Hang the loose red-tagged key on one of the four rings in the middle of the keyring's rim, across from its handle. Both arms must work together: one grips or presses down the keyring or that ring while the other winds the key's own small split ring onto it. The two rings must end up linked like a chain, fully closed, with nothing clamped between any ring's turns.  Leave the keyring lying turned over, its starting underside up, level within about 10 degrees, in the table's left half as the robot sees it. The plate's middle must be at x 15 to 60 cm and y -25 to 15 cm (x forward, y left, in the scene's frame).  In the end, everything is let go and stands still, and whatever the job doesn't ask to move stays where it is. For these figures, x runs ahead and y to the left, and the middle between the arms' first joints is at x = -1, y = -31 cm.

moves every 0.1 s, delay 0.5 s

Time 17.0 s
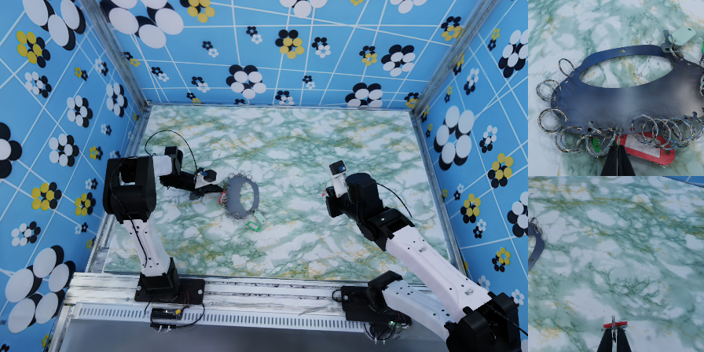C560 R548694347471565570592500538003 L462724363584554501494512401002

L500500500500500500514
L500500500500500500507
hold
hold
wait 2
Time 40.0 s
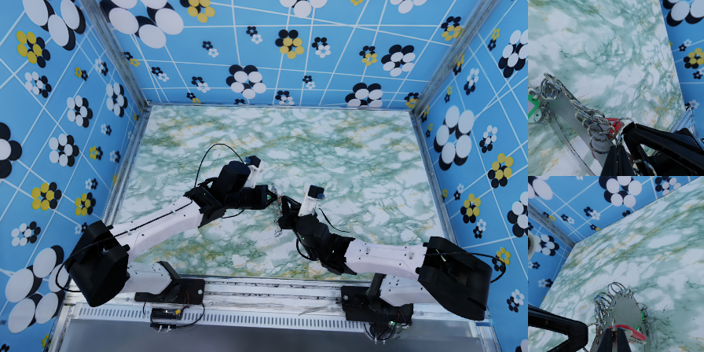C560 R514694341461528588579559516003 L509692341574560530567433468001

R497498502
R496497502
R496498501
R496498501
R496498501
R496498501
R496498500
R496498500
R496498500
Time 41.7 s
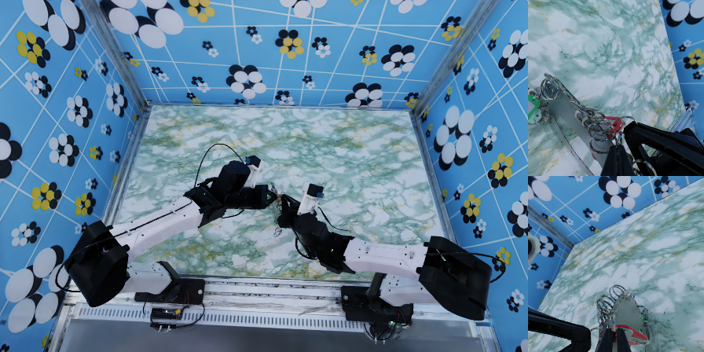C560 R514693342462528588580558515003 L509692341574560531567433468001

R498500499
hold
hold
hold
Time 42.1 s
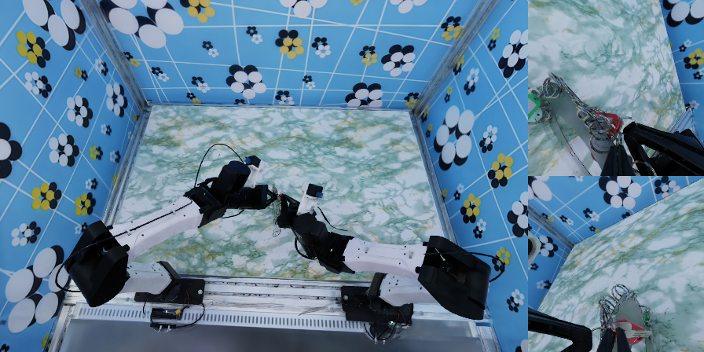C560 R513693342462529588580558515003 L509692341574560531567433468001

hold
R498501500
R497501500
R497502500
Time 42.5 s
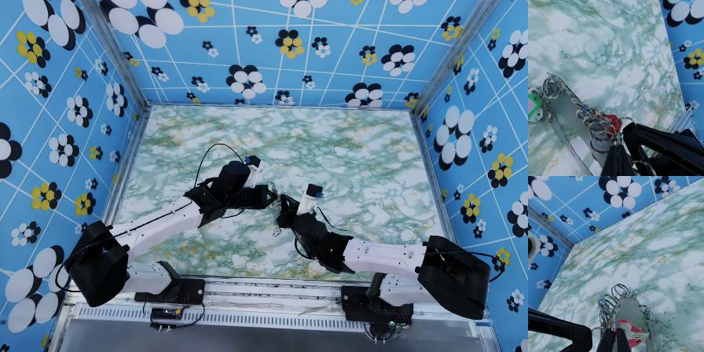C560 R513693342462529588580558516003 L509692341574560531567433469001

R498501499
hold
L502499499
L502499499
L502499499
L502499499
L502499499
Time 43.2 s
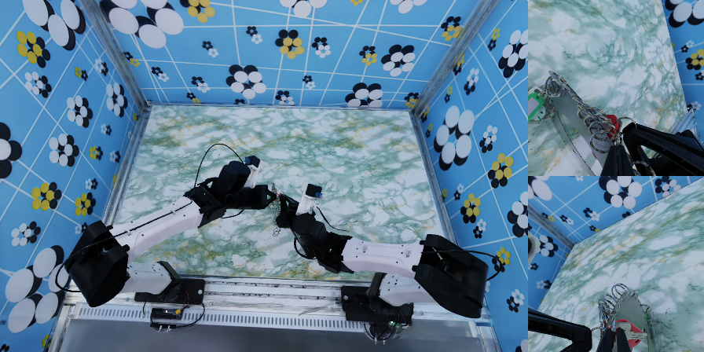C560 R513693342462528588580558516003 L508692341573560531568434469001

L501499499
L501499499
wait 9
R500501500
R501502500
R501502500
R501502500
R501502500
R501502500
hold
hold
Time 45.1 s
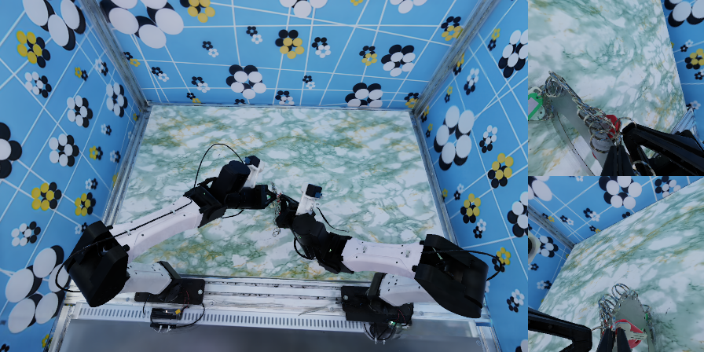C560 R513693342462528588580559516003 L508692341574560531568433469001

hold
hold
hold
hold
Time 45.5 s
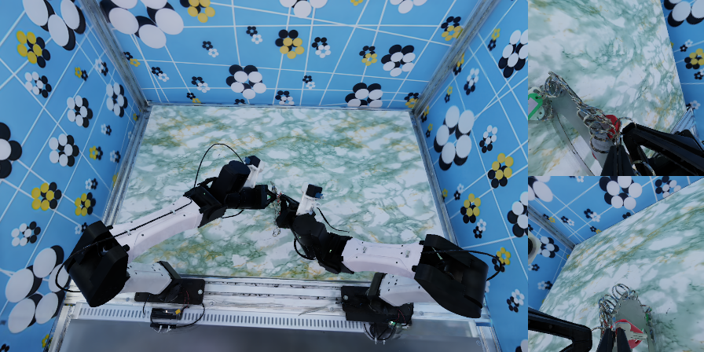C560 R513693342462528588579559516003 L508692341574560530567433469001

hold
R501500500
R501499500
R501498500499500500500
R501497499498499500500
R501497499
R502496499497499499500
R502495499
R502495499497499499500
R503494500 L500500501501500500500
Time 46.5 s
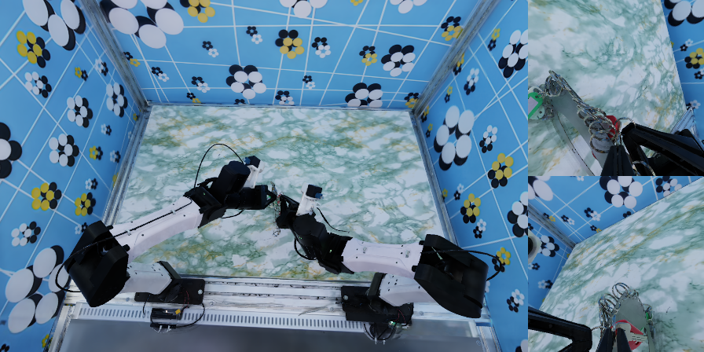C560 R513694342461528588579559516003 L508692341574560530567433469001

R503493501498500499500
R503493502
R502493503 L499501501
R502493504 L498502501
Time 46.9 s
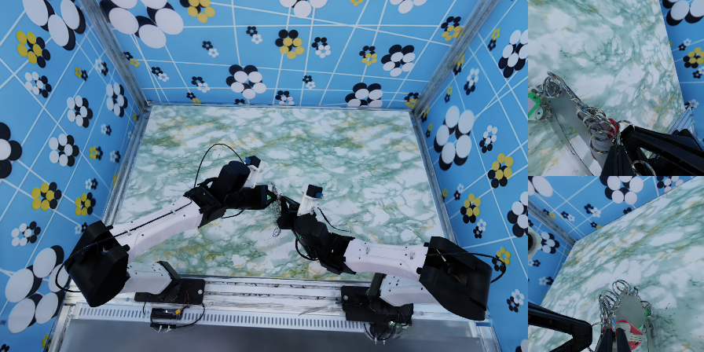C560 R513694340460530586579559516003 L509692340575560530567432468001

R502493505 L498502501
R502493505 L499501501
R502494504 L498502501
R502494503 L498502500
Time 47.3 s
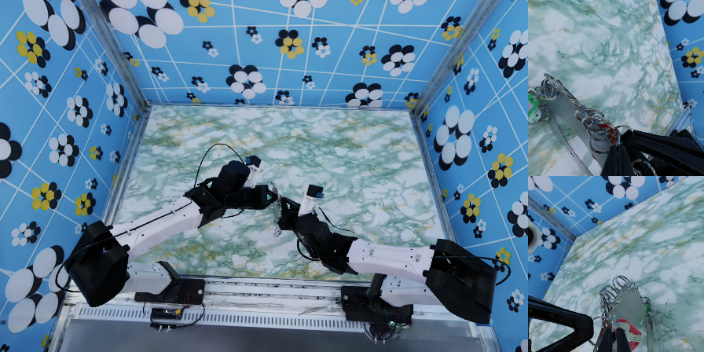C560 R513694340458532585579559517003 L509691340575559530566432467001

R502495503 L498503500
R501496502 L498503500
R501496502 L498503500
R501496502 L498504499
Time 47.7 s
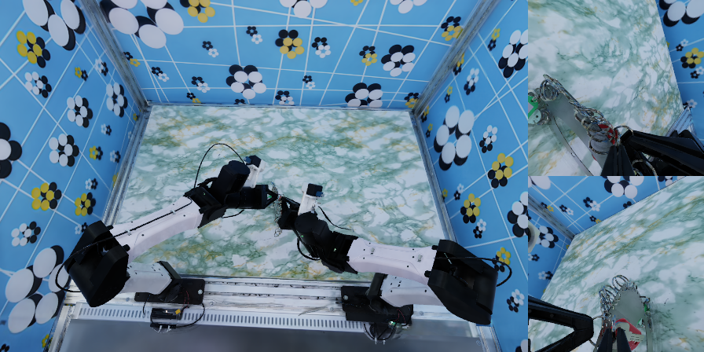C560 R513693340459534585580558516003 L509691341575558530566432467001

R501496502 L498504499
R501496502 L498503499
R501497502 L498503499
R500497501 L498503499
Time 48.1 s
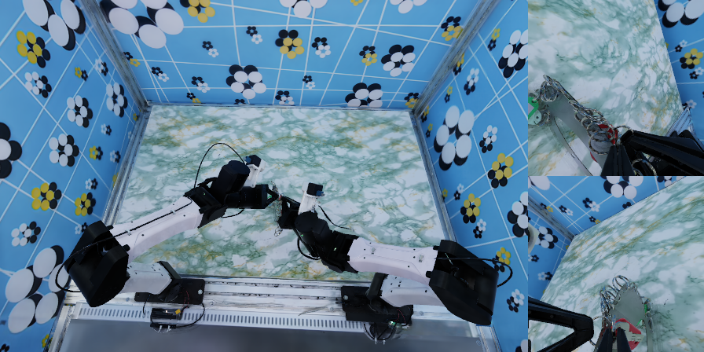C560 R513693340459533585580558516003 L509691341576558530566432467001

R500497501 L498503499
R500497501 L498503499
R500497501 L498503499
R500497501 L498503499
R500497501 L498503499
R500498501 L498503499
R500498501 L498503500
R500498501 L498503500
R500498501 L499503500
R500498501 L499503500
L499503500
L499502500
L499502500
L499502500
L499502501
L499502501
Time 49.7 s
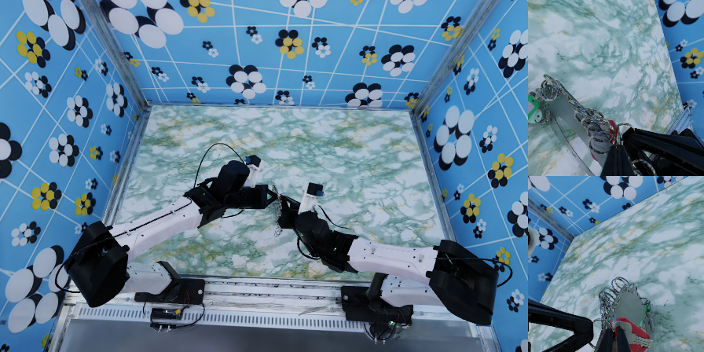C560 R514693340459533585580558515003 L509691341575558530566432467001

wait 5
L499502500
hold
L499502500
R500499500497497500500 L499502500501501501500
R500498500494494499500
R499498498491492498500 L500502499502502502500
R500497497489491497500 L500501500503502501500
R499499495492493497500
R499500494494494498500 L499503499
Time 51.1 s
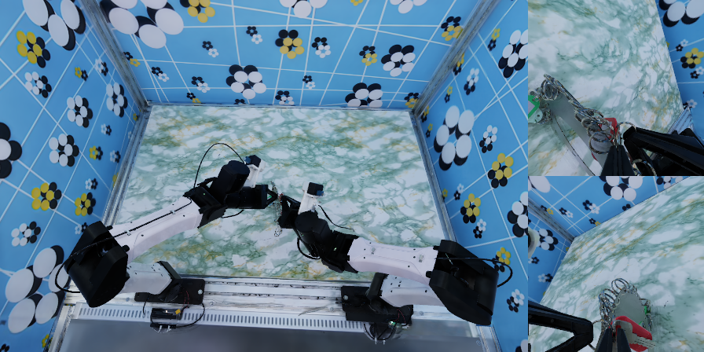C560 R514692341459533585580559515003 L509691341575558530566432467001

R500501495497496498500 L499504499
R500501495497497498500 L499504499
R500501495498498498500 L499504499
R501501496498498498500 L499504499
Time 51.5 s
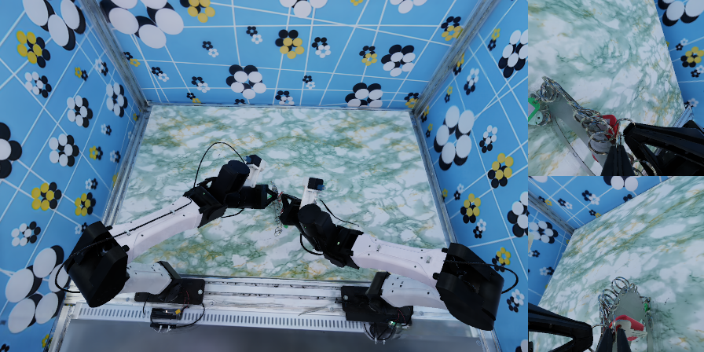C560 R514692342455540580579559515003 L509690341576558531565434464001

R501500496 L499503499
R500500497 L499503500
L499502501
L498501502
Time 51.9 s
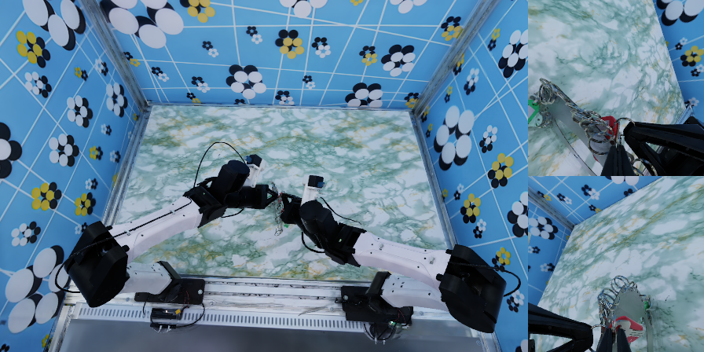C560 R514692342454541579579559515003 L509690341576558530565434463001

R499498500 L499500503
R499497500 L499500503
R500497500 L499500502
R500497500 L499500503
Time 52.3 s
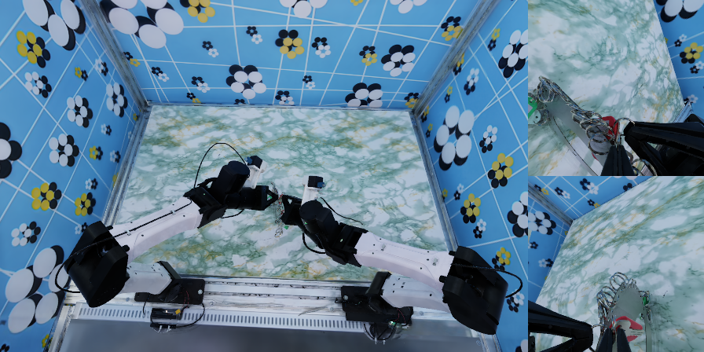C560 R514692341453543577580559516003 L509691340576558529565433463001

R499498500 L499500503
R499498501 L499500502
R499498501 L499500502
R499498501 L499500502
R499498500
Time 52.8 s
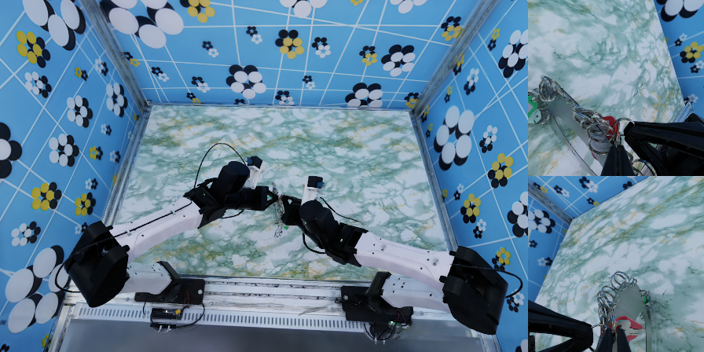C560 R514692340453544577580558516003 L509691340576558528565433463001

R499498500
R499498500498498500500 L499500501500500501500
R500497499494495499500 L499500501501501501500
R501496499492493499500 L499500501502501501500
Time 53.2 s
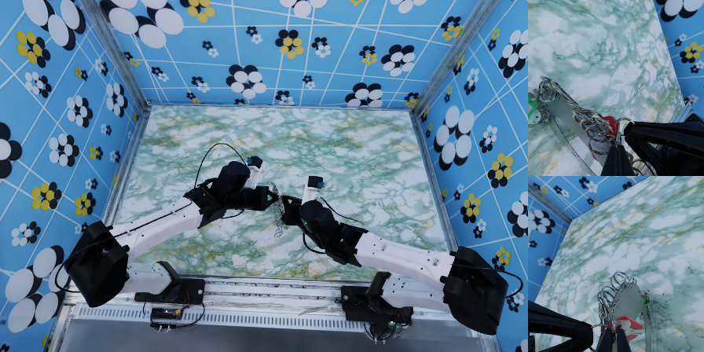C560 R514692340453544577580558515003 L510691340576558529565434463001

R502496498490492498500 L500500500502502501500
R501498496489490497500 L499502499502503502500
R501501495488489496500 L498505498502503503500
R501502493487488497500 L497506497501504504500
R500503492487488496500 L497507497501504504500
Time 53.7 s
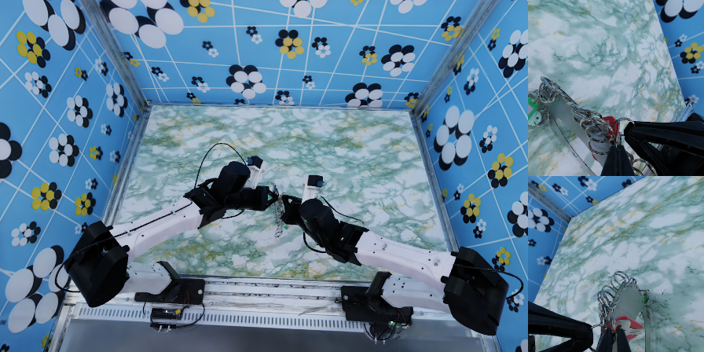C560 R515692341452546575580559515003 L510691340576557530564434461001

R500504492490490497500 L497507496500503503500
R499505493493493498500 L497507495498503503500
R498507493495494498500 L496509495497502503500
R498508493495495498500 L496510495496502503500
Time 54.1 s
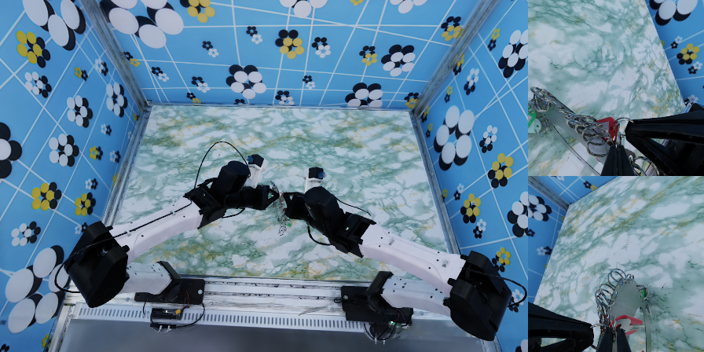C560 R516690342447555565579559514003 L510689341577555532563436456001

R498508493495496498500 L497510495496501503500
R498508493495496499500 L497510495496501503500
R498507494496496499500 L496510495496501503500
R498507495497497499500 L496509496496501503500
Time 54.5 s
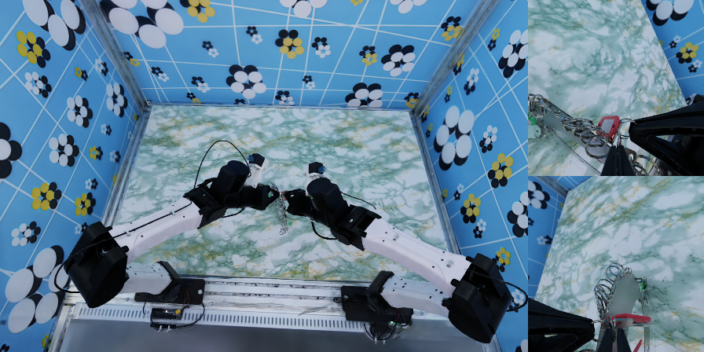C560 R516689341446558561579559515003 L510689341578554532563438453001

R498506495497497499500 L496509497496501502500
R498505496 L497508497496500502500
R499504497 L497507498497500502500
R499503498 L497505499
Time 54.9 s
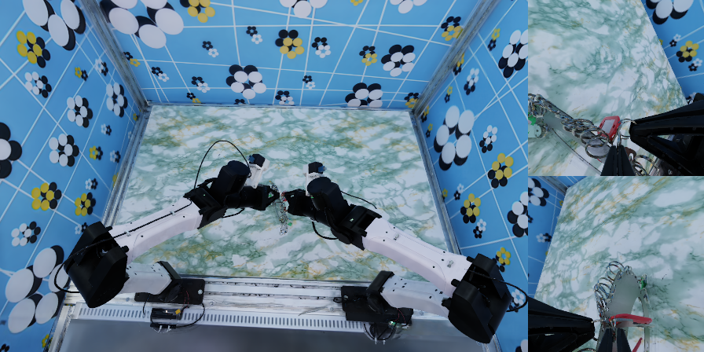C560 R516690341445559559579559515003 L510689341578555531563438453001

R500502498 L498505499
L498504499
L498504500
L498503500
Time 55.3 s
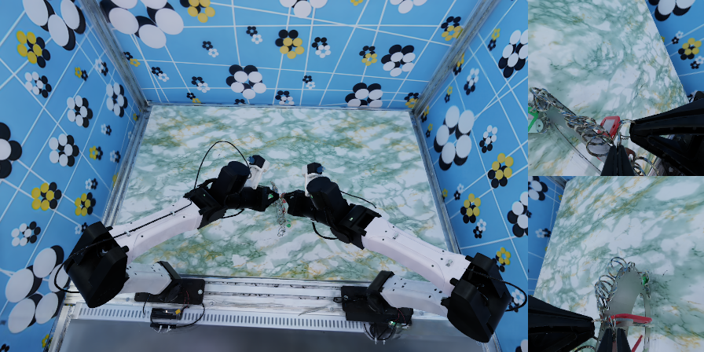C560 R515691340444560557579559515003 L510690340577556530563438454001

L498503500
R500501499499499499500 L498503500503503502500
R501501499497498499500 L498503500507507503500
R501502498496497499500 L499503500510509504500
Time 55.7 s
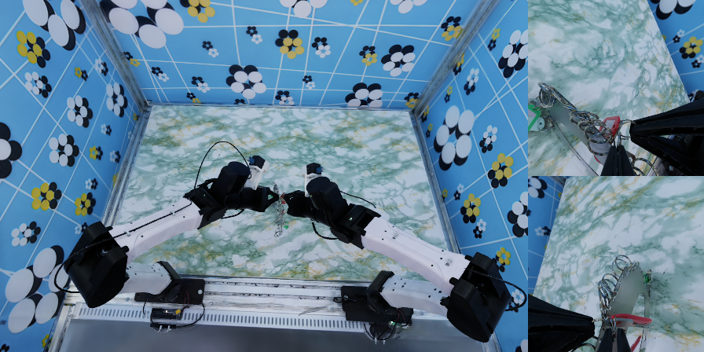C560 R515691340444561556579559515003 L510690340577557530564438454001

R501501499495497499500 L499502501513511504500
R501501500495497498500 L499501502514511504500
R500501500495496498500 L499501502514512503500
R500501500495496498500 L499500502514512503500
R501501499495496499500 L499499502515513503500
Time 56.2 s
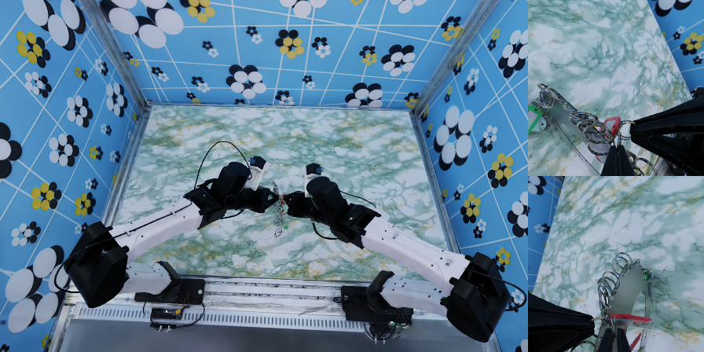C560 R515691339443562553579559516003 L510691339577557529563442448001

R501502498495496498500 L500499501516514504500
R501503497495496498500 L500499501517515504500
R500503497495496498500 L500499501518515504500
R500504496494496498500 L501499501518516504500
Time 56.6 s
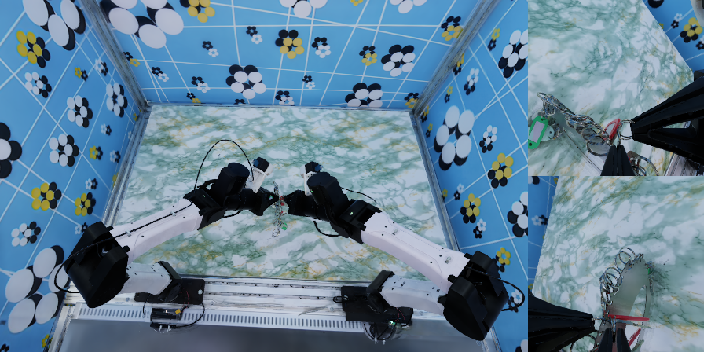C560 R515692339442566548579559515003 L510691339578556529558452434001

R500505496494496498500 L501498501519517503500
R500505496494496498500 L501498501519517503500
R501506495493496498500 L502498501519518503500
R501506495493496498500 L503498500519518503500
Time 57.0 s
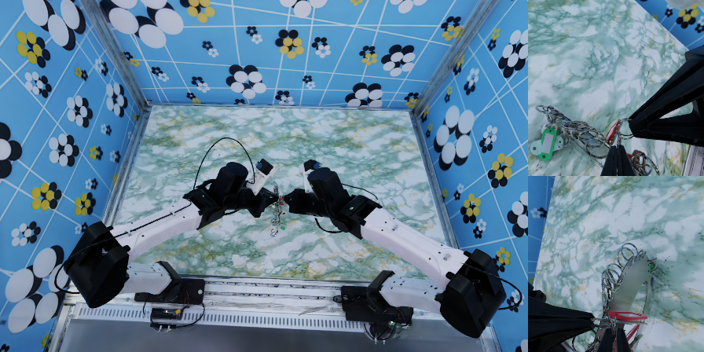C560 R515691339441568543579559516003 L510691339579554528551466421001

R501507495492496498500 L503498500520518503500
R501507494492495497500 L504497500520518503500
R501508494493496498500 L504496500515514501500
R501508494495497498500 L505495500509510499500
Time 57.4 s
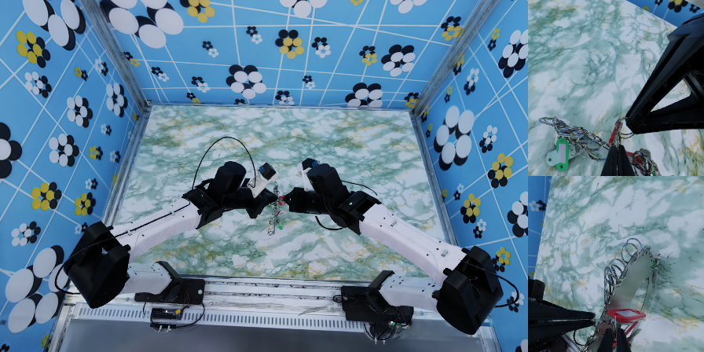C560 R515692339440570539579559516003 L509691340581553526540483410001

R502507494496498498500 L505494500504507498500
R502507494496499498500 L505494500502505497500
R501507494496499499500 L504494500501504497500
R501506495496499499500 L504493501501503497500
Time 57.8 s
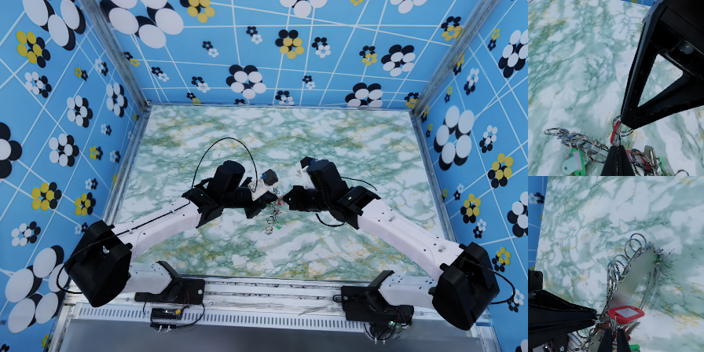C560 R515692339439572534579559517003 L509692340581553524527502404001

R501506496496499499500 L504493501501502497500
R501505496497499499500 L504492501501502497500
R501504496 L503492502501501497500
R501503497 L503491502502501497500
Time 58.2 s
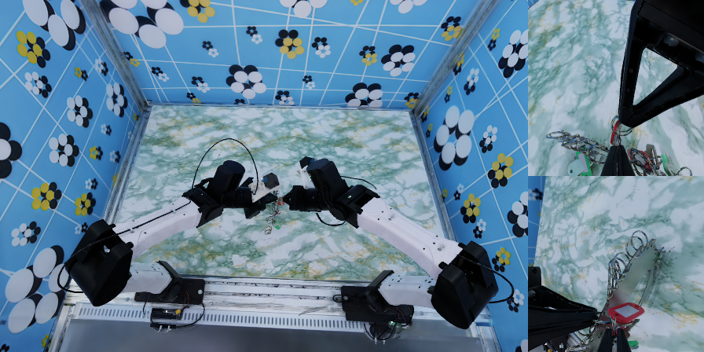C560 R515692338439572533579559517003 L509692339582553522523505403001

R501503497 L503491503502500497500
R501503497 L503491503502500498500
R501503497 L503492503502500498500
R501503498 L503492503502500498500
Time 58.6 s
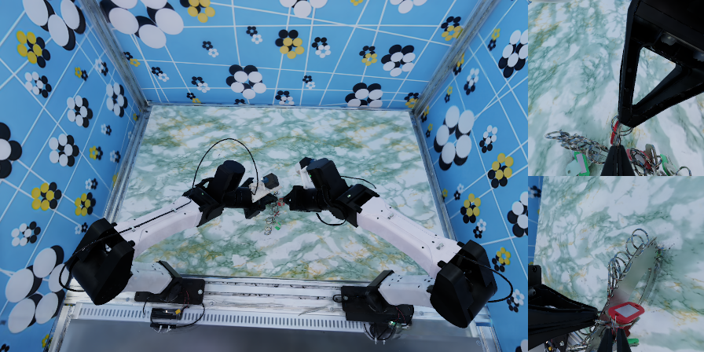C560 R515692338439573531579559516003 L509693339582553520522504402001

R501503498 L503492503502500498500
R501503498 L503492503502500498500
R501503499 L503492502
R501503499 L503492502502500498500
R501503499 L503493502502500498500
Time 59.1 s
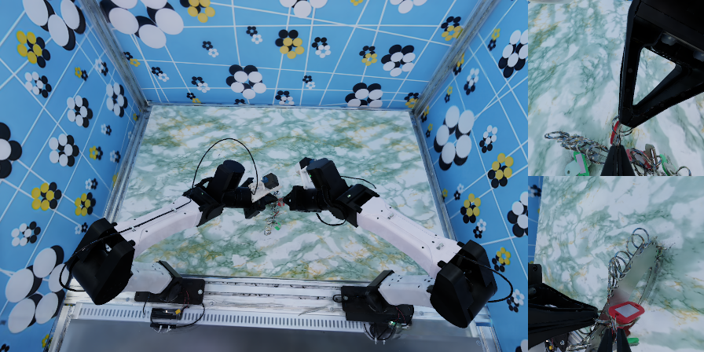C560 R515693338439573531579559516003 L509693339582553520522504402001

R501503499 L503493502502500498500
R501502499 L503493502502500498500
R501502499 L503493502502500498500
R501502499 L502494502
R501502499 L502494502
R501502499 L502494502
R501502499 L503494502
R501502499 L502494501
R501502499 L502494501
R501502499 L502494501
R501503499 L502494501
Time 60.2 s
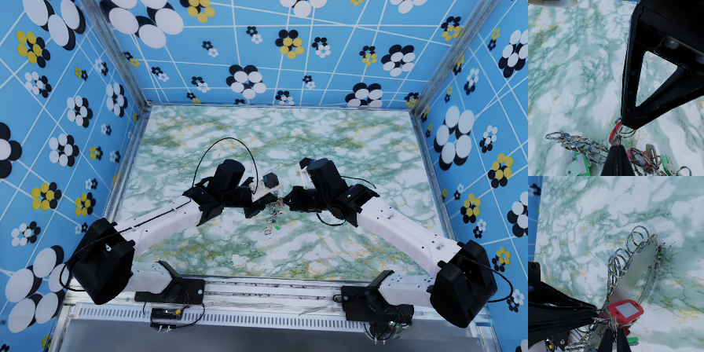C560 R515693338439573531579559516003 L509692339582553521522504403001

R501502499 L502495501
R501502499 L502495501
R501502499 L502495501
R501504499498499499500 L502495501506503499500
R501506499496498498500 L502495501509506500500
R501507499495497498500 L502495501514510501500
R500507499493496497500 L502495500517513502500
R500507498492495497500 L503495500518514502500
R500507497491495497500 L503495499518516503500
R501508495492496497500 L504496497514513502500
R501508494493497498500 L504496496509510500500
R501508493494497498500 L504497495505508499500
R501508493495498498500 L504497495503506499500
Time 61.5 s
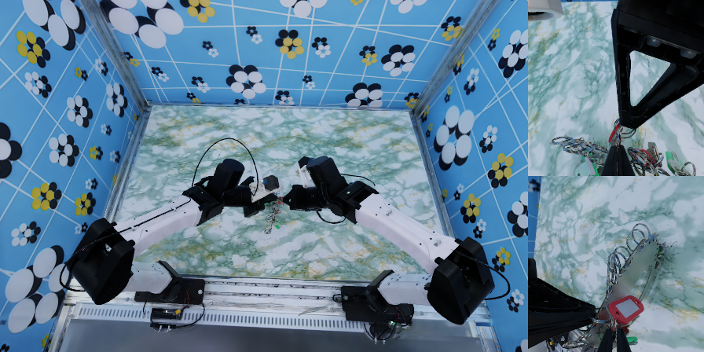C560 R514693339438574527579559517003 L509692340583552521515516402001

R501508494495498498500 L503497495502506499500
R501508494495498498500 L503496495502505498500
R501508494495499498500 L503497495501505498500
R501508495495499498500 L503497496501504498500
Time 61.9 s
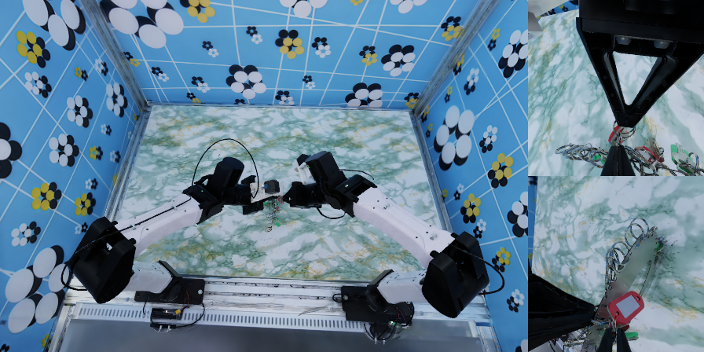C560 R515692339438575523579559517003 L509692341583552520508526404001

R501508495496499498500 L503497496501504498500
R501507495496499498500 L503497496501504498500
R501508496496499498500 L503497496501504498500
R501507496496499498500 L503497496501504498500
